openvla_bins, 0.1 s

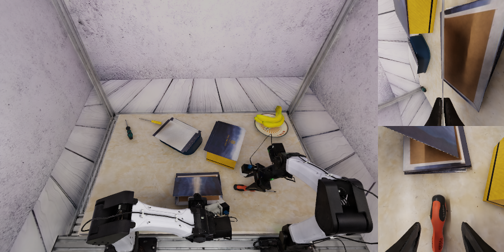R 267 254 854, -60 50 63, 7 -75 66, 55. L 32 287 765, 0 -26 96, 2 96 26, 1. Camera 880, -2 -66 -75

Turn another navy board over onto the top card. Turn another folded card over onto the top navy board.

127 127 132 131 129 129 164 129 128 129 127 129 126 0
